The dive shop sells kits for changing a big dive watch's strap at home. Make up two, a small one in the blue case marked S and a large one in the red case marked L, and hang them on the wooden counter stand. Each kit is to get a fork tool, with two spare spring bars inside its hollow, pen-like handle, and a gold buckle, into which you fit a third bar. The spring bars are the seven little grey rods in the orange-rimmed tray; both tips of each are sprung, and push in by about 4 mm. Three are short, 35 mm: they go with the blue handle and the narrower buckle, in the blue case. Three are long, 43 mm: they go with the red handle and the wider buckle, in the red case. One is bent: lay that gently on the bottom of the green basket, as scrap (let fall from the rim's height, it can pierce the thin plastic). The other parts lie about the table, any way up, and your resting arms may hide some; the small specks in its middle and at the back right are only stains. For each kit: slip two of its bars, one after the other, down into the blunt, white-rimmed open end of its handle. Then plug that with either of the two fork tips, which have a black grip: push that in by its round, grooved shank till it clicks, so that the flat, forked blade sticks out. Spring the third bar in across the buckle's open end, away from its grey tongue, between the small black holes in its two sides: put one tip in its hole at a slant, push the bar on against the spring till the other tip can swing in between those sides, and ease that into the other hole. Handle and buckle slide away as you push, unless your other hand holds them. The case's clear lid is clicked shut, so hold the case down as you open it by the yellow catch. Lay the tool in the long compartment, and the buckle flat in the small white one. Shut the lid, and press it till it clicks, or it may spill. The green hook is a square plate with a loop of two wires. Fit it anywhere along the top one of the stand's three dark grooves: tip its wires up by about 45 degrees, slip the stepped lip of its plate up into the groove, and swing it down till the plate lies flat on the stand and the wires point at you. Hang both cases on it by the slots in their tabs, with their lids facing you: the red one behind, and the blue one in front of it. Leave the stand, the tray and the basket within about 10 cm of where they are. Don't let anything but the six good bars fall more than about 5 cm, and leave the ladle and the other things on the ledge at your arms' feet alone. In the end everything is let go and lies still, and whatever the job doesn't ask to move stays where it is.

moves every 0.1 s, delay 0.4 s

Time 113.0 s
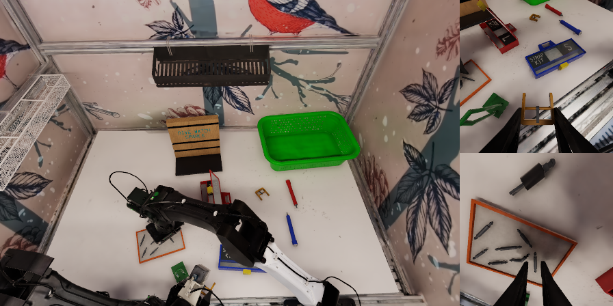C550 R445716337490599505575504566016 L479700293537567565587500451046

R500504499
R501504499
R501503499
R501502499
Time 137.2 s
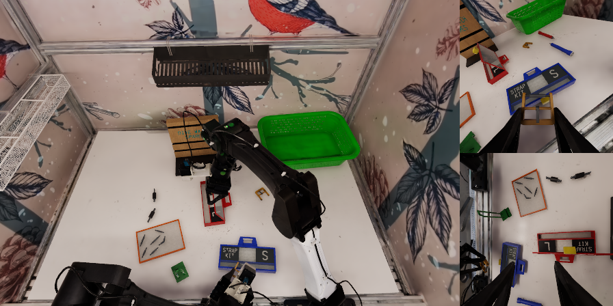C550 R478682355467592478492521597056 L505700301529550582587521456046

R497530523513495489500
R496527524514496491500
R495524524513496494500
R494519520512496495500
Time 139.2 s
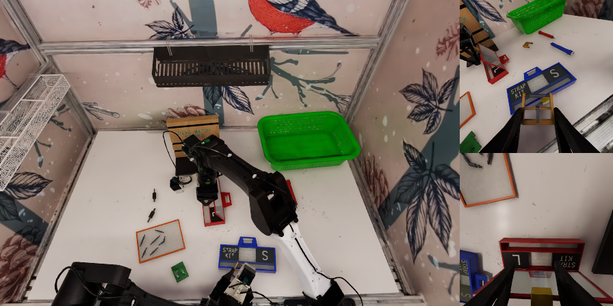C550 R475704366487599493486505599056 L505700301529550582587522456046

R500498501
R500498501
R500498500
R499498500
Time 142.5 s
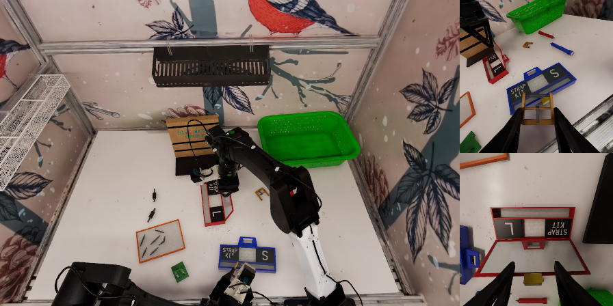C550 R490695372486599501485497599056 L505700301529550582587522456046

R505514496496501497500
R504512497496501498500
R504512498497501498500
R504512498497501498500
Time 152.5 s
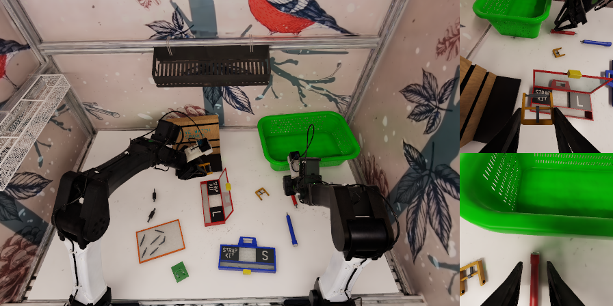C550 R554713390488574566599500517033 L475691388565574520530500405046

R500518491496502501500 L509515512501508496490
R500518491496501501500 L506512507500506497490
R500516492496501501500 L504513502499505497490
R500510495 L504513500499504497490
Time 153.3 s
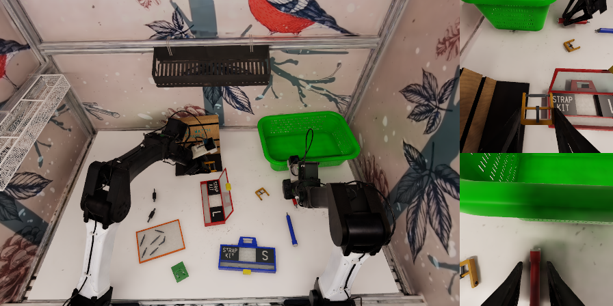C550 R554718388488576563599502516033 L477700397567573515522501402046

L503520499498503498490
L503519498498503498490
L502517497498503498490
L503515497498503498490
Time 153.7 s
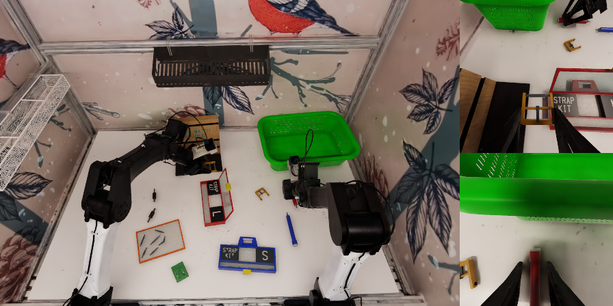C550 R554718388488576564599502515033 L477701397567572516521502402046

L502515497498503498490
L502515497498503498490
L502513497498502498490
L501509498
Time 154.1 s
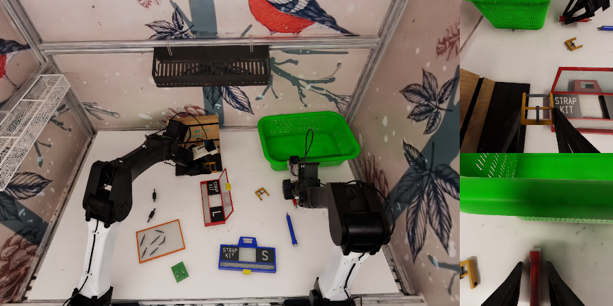C550 R554718388488576564599502515033 L477702398567572516521502402046

L501502499
L501498500
L501498500
hold
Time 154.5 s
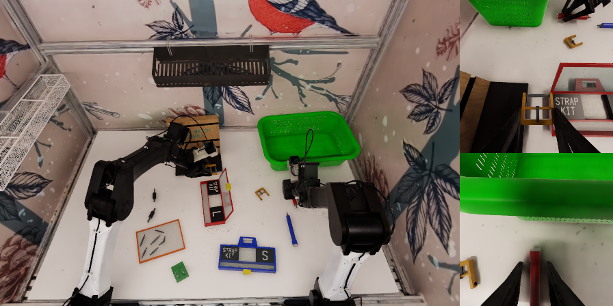C550 R554718388488576564599502515033 L478706397568572513519499402046

hold
hold
R500500500500500500468
R500500500500500500468
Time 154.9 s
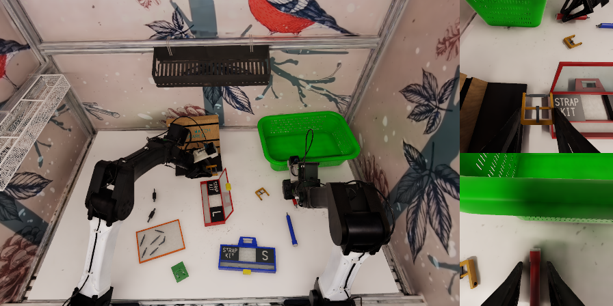C550 R554718388488576564599502515033 L478706397569571513519500402046

R500500500500500500486
R500500500500500500487 L500498500
R500500500500500500487 L500498500
R500488500 L495485495498493500490
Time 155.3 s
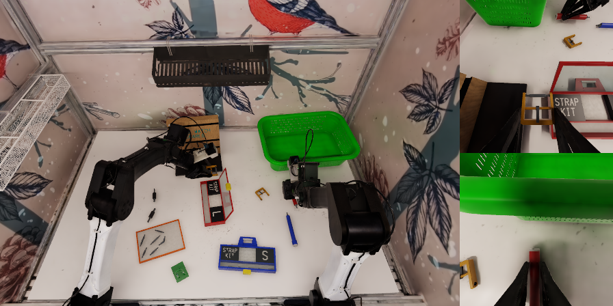C550 R554718388488576564599502515015 L478706397569571513519499402046

R500475499 L490473490496487499490
R500476499 L487462480496485499490
R500477501 L488448480501486499490
R500483504 L489445481504487499490
R500488503 L498463476505494500490
R500487504 L505483470505500501490
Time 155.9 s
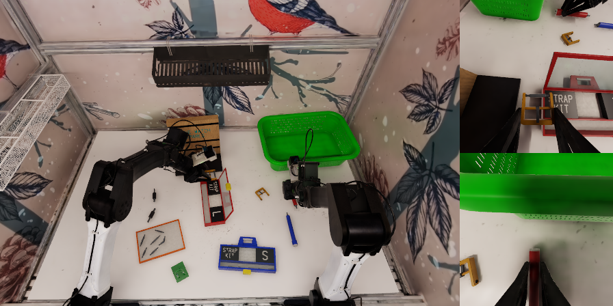C550 R554716387488578562599503515015 L476707390568573511525491404046

R500487505503500500490 L511498467505504503490
R500488505503500500490 L518507469506507503490
R500493503 L519505479508508502490
L518502489510508501490
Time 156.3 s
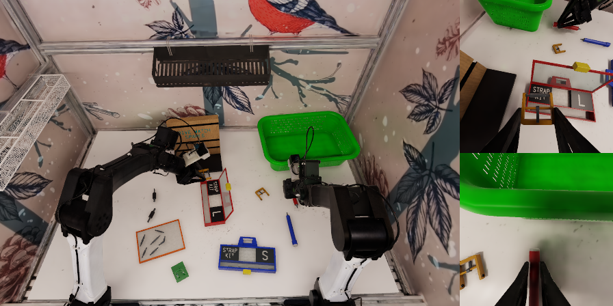C550 R554715386488578562599503515014 L473695382568571517532492406046

R500501499500500500489 L514500494511507501490
R500501500500500500489 L513499496510506501490
R500501500500500500489 L509498498509504501490
L506498502508503501490
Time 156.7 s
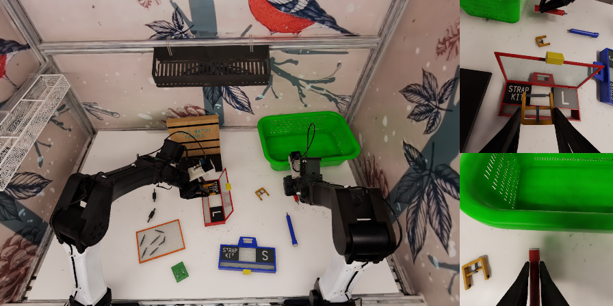C550 R554712388488576564599502515013 L478701371568573511524491403046

L504499504507501501490
L503501504506501501490
L503504503505500501490
L503506503505500501490
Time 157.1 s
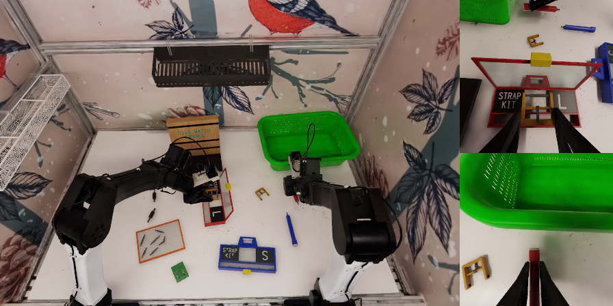C550 R554712388488576564599502515013 L480703368568572510519495402046

L503507503504500501490
L503506503504500502490
L503504503503500502490
L503504502503500502490
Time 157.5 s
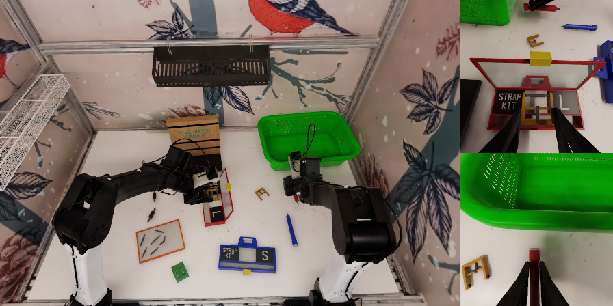C550 R554712388488576564599502515013 L480704369569572511519497402046

L503505502502500502490
L502505502502500502490
L502504502502500502490
L502504501
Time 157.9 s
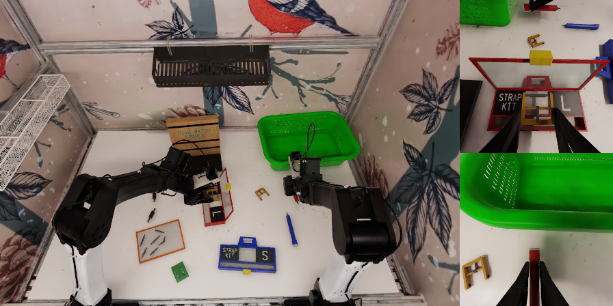C550 R554712388488576564599502515013 L481705369569571512519499402046

L501504501
L500504501
L499502501
hold
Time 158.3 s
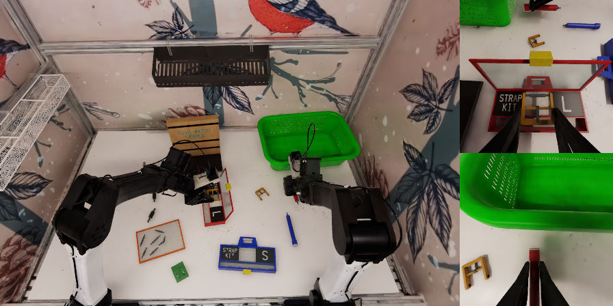C550 R554712388488576564599502515013 L481705369569572513519500402046

hold
hold
hold
R500502499
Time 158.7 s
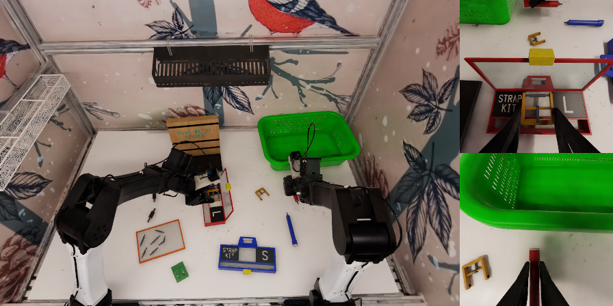C550 R554711388488576564599502515012 L481706369568572514519501402046

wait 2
R500502499
R500502499
R500502499
R500502499
R500502499
R500502499
R500502499
R500502499
R500502499
R500502499 L502503499
L503507499499501500490
L503509499
L503512498
L503510499
L503509499
L503511498
L503513498
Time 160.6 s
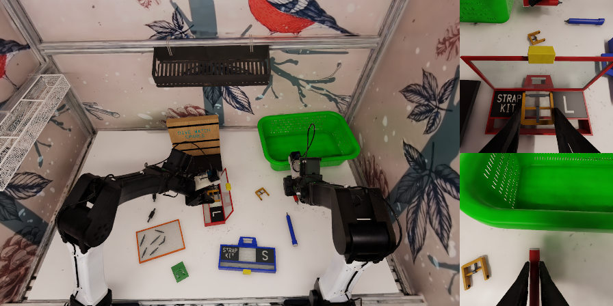C550 R554712388488576564599502515013 L481707369567573513519500402046

L502512497
L502510496
L502507496
L502506496
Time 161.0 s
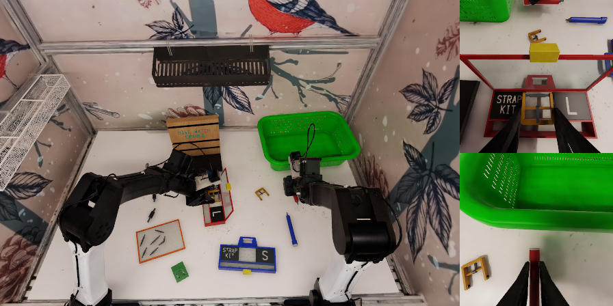C550 R554712388488576564599502515013 L481709370568572514519501402046

L502506496
L502506496
L502505497
L502504498
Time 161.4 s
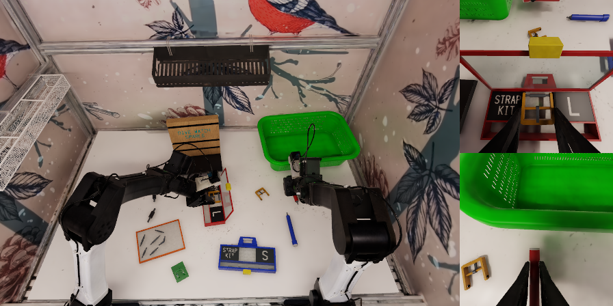C550 R554712388488576564599502515013 L481709370568572514519501402046

L501502499
hold
hold
hold
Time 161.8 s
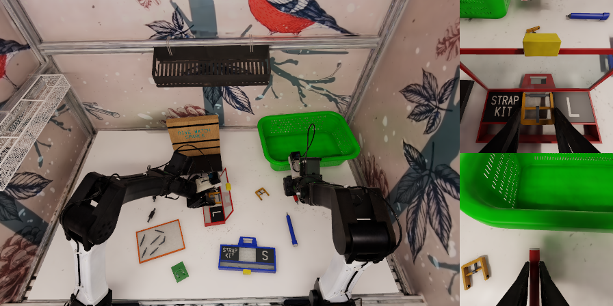C550 R554712388488576564599502515013 L482711369568573513518500402046

L500500500499500499514
L500500500499500499512
L500500500499500499511
hold
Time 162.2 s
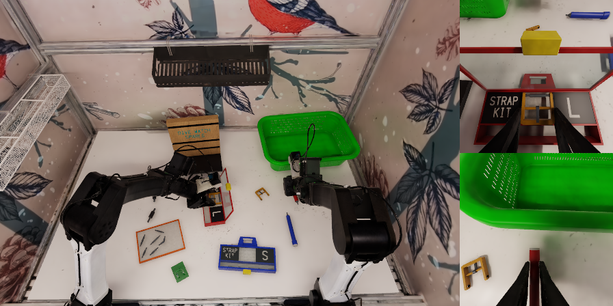C550 R554712388488576564599502515013 L482711369568572513518500402046

hold
hold
L500476502501500499500
L501452503503500499500
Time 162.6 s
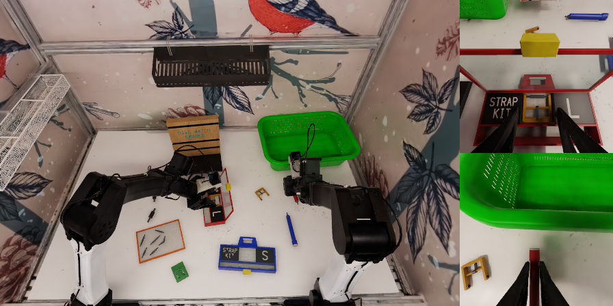C550 R554712388488576564599502515013 L482711369568572512518500402055

L489449495501495504495
L478447489500491509495
L477460488500490509500
L469476482496488513490
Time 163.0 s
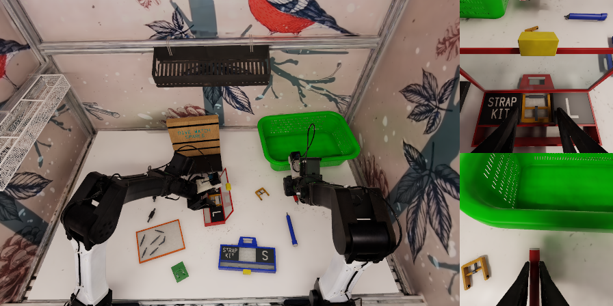C550 R554712388488576564599502515013 L482711368568573510518498402055

L463489476493486517490
L464493476492487516494
L462487475493485517490
L460485474494484517490
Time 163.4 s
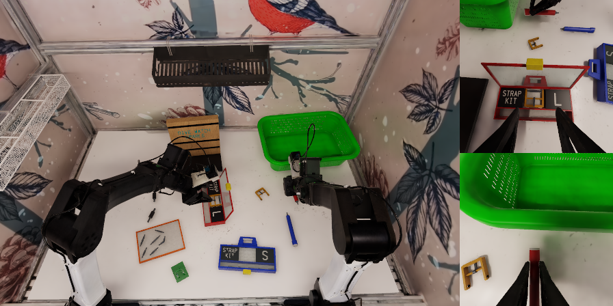C550 R554712388488576564599502515013 L478697366564575516524500403049

L466489477495487515494
L463491474494486516490
L460493473493485517490
L466495476494487515494
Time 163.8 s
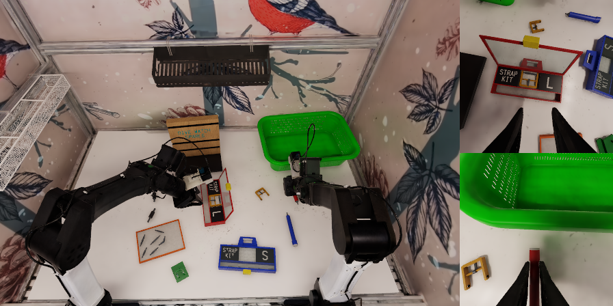C550 R554712388488576564599502515013 L469695359551584516536495407037

L465497475493487515492
L463501474492485516492
L457506469490483518494
L454508466490482520500
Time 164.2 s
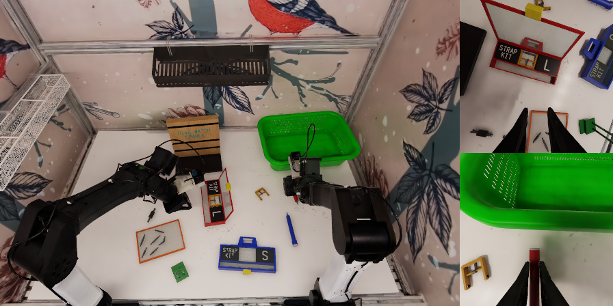C550 R554712388488576564599502515013 L461693352539591515547494412029

L452509466491482520500
L453511468492482520500
L461508475494486517500
L465507479495488515500
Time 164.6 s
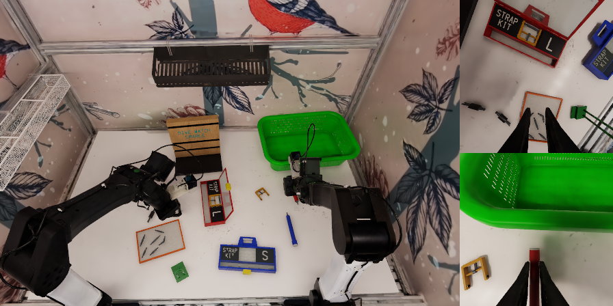C550 R554712388488576564599502515013 L453695345526596510559493420022

L469507483496489514500
L470507483496490513500
L472505484497491512500
L476502488498493510500
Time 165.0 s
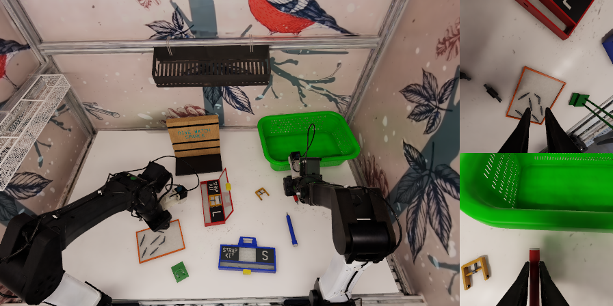C550 R554712388488576564599502515013 L444700338512599504570495429022

L480502491499495509500
L483502494500496507500
L485504495501497506500
L486505496501498505500
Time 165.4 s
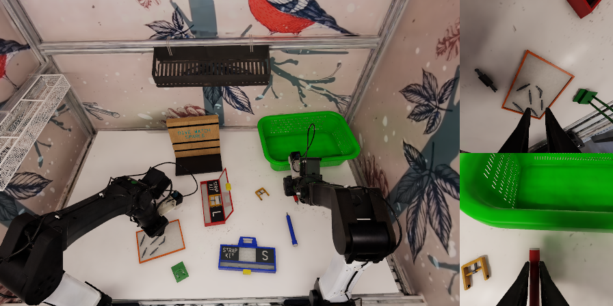C550 R554712388488576564599502515013 L440704334504600500575497434022

L487505498501498505500
L488505499502498505500
L489504499501498505500
L488502498501498505500
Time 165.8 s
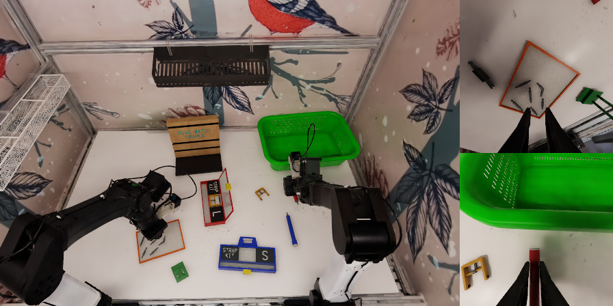C550 R554712388488576564599502515013 L438706333502600499576498435022

L489500498500499505500
L488500497500499506500
L488499497500499506500
L488499497500499506500
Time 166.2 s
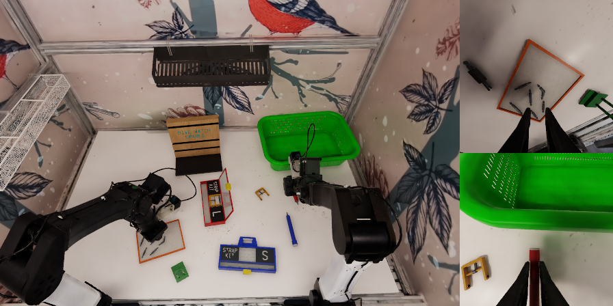C550 R554712388488576564599502515013 L438707333503600501576498435022

L489499496499499505500
L492499496499499503500
L494499497
L497498498
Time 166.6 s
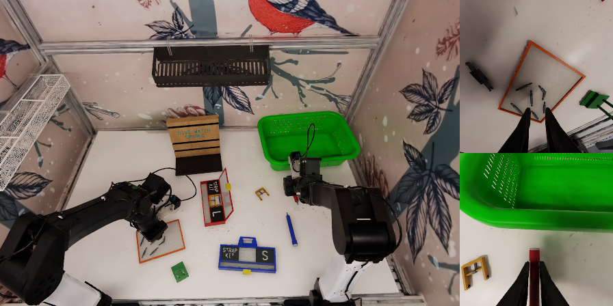C550 R554712388488576564599502515013 L438707333501600502576500435022

L499498499
L501498500
L501498501
hold
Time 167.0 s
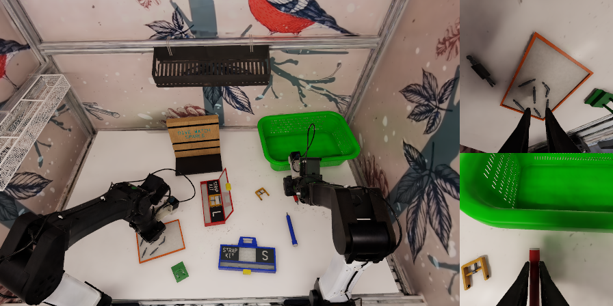C550 R554712388488576564599502515013 L436708332498600500577501436022

hold
hold
L500507501
L498513502500499500500
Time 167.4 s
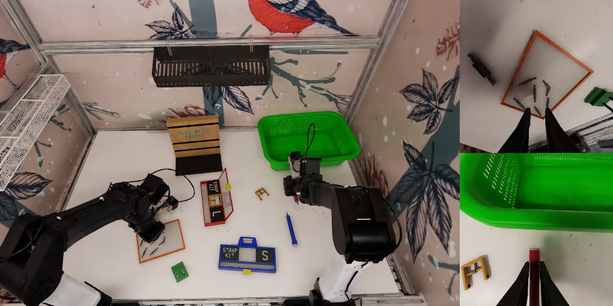C550 R554712388488576564599502515013 L435707332498600500577501436022

L498517502
L500513504
L501514505
L501514504
L500516503
L500514502
L501513502
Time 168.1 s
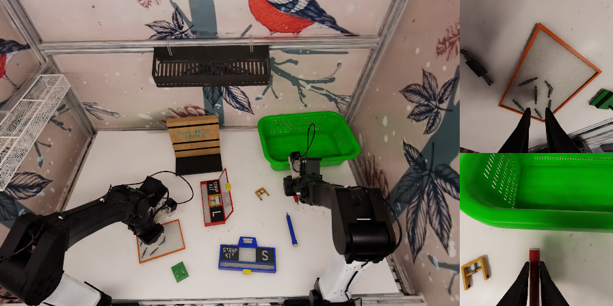C550 R554712388488576564599502515013 L435710332499600501578502437022

L501514502
L501515502
L501513502
L501509502
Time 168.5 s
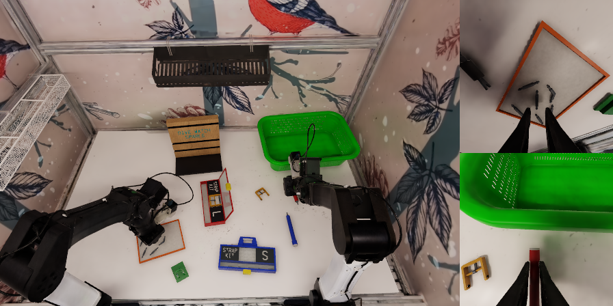C550 R554712388488576564599502515013 L434713332499600501578502437022

L501507502
L501506501
L501506501
L501506500
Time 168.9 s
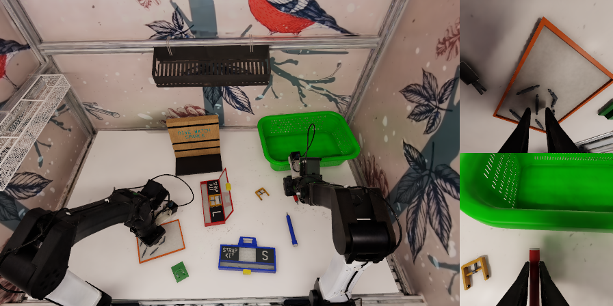C550 R554712388488576564599502515013 L434715332499600501578502437022

L500505500
L500503500
L500502500
hold
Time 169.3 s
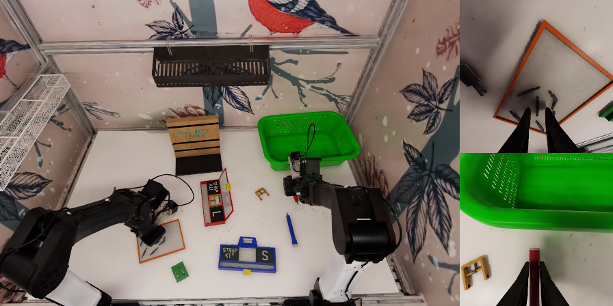C550 R554712388488576564599502515013 L434715333499600501578502437022

hold
hold
hold
hold
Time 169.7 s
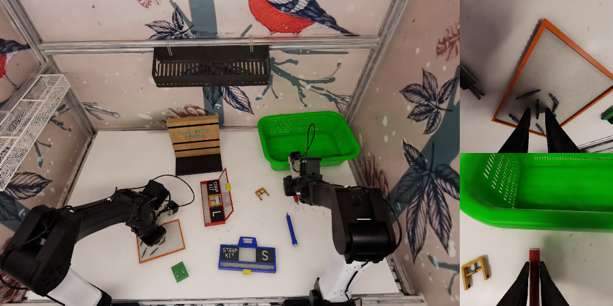C550 R554712388488576564599502515013 L435716333498600500578502437022

L500502500
L500503499501501500500
L500503499501501500478
L500502500501500500478
L500502499500500500491
L500502498
L500502498
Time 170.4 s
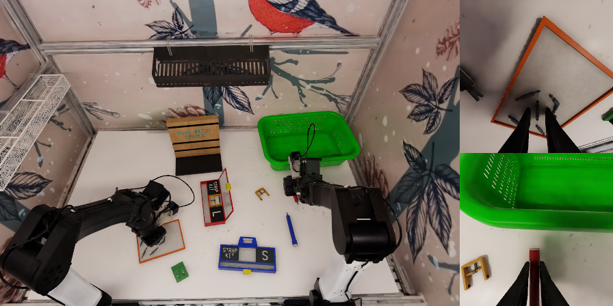C550 R554712388488576564599502515013 L434717333498600501577502437009

L500502498
R486485490504496502490 L500480501502500499497
R471471481509492504490 L501458504503500498497
R458456477513488506490 L501440513509499492497
R447443482518486509490 L503428524515498485497
R444441490519487511490 L501429526517497480497
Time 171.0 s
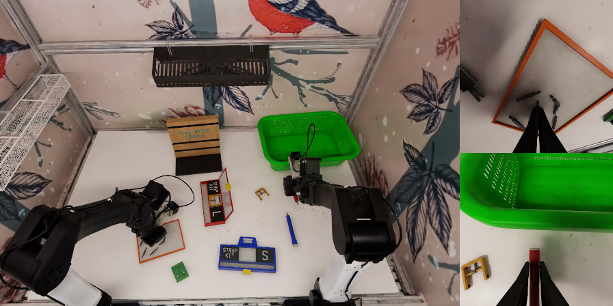C550 R554712387488576564599502515013 L434717333498600501577502437004

R444446490518488511490 L502433524516499479497
R442450493517489512490 L504436527517500478497
R441450496518489513490 L505434531519501478497
R441449500519490514490 L503438534520500479497
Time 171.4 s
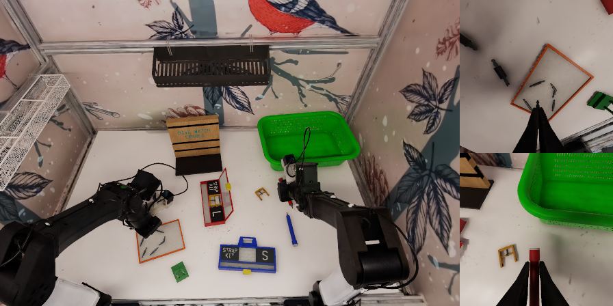C550 R541699380476566571596505528013 L433699338508599513580502440004

R441448503519491514490 L502442535520500480497
R446451505519493514490 L503448533519500482497
R452454508518495513490 L505450532520501483497
R457456512517497512490 L506450532521501484497
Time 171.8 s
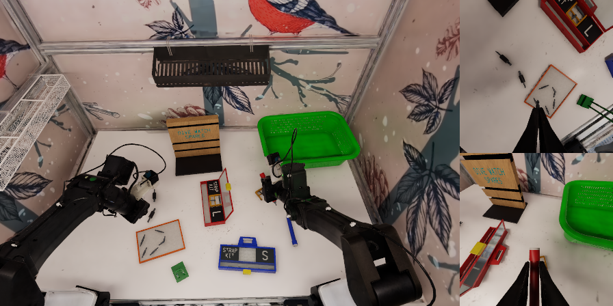C550 R522688377459553575590509542013 L430684347524593528583495444004

R458456514517498512490 L506448532521501484497
R456452516518498513490 L505446533522501484497
R456450516518498514490 L505444534523500484497
R456452515518498514490 L505445534523500484497
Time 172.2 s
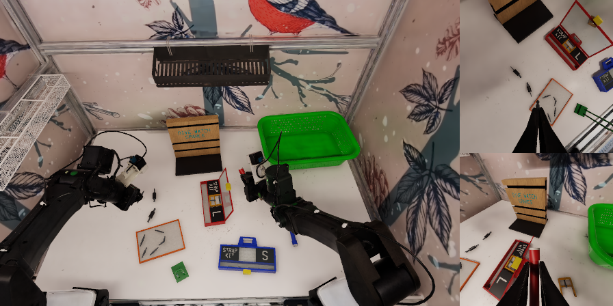C550 R505681376447539575584513553013 L428677354535586538584489447004

R455453514518497514490 L505445533523500484497
R455454513518497514490 L505444533523500484497
R454456513518497515490 L504444533523499484497
R455456512518497515490 L504444533523499483497
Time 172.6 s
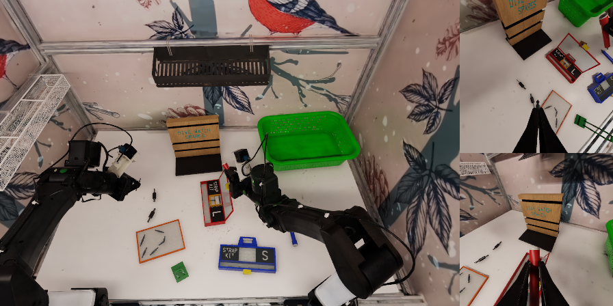C550 R491674378440526575580513559013 L427670361543576549584486447004

R455457511518497515490 L503444532523499483497
R455458510517497515490 L503446531523500483497
R454459509517497515490 L503449530522500484497
R455461508517497515490 L504452528521500484497
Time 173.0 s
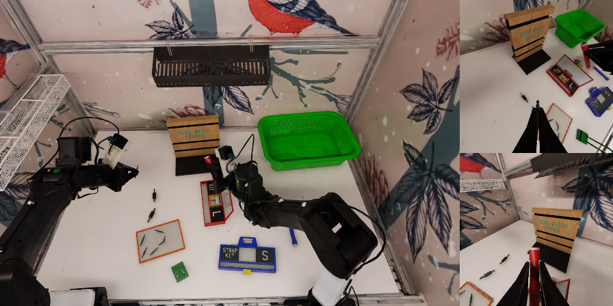C550 R477670381434513574575512565013 L426662368549563560584483449004

R455464507517497515490 L503456527521500484497
R456467506516497514490 L503457525521500484497
R457469505516497514490 L502457524521500485497
R457471503516497513490 L502455523522500485497
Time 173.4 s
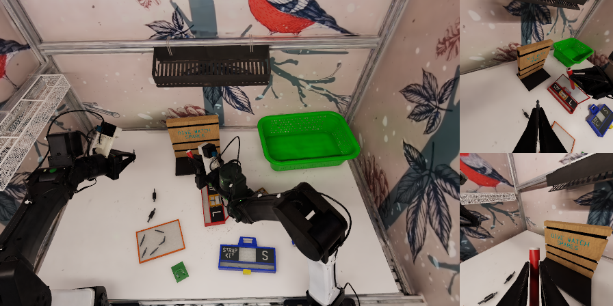C550 R462666384429498570570512571013 L425653376554547570584479449004

R456473502516497513490 L501454522523500485497
R457476501515497512490 L501455521523499485497
R460479499514497511490 L502462514519500489497
R466481497512497510490 L503467508517501493497
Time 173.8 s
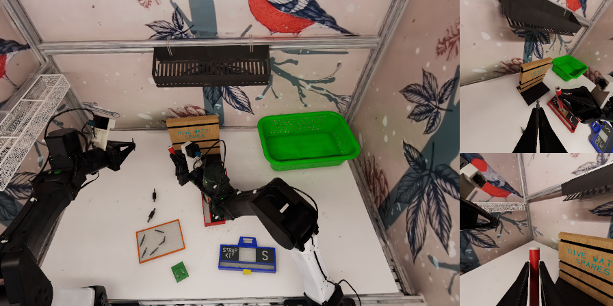C550 R447663387426483565565510576013 L425648383557531576582474450004

R472482496511497509490 L504471503515502496497
R477483496510498508490 L504475501513502497497
R481483496508498507490 L505479500511502498497
R484484495507498506490 L505480499509502498497
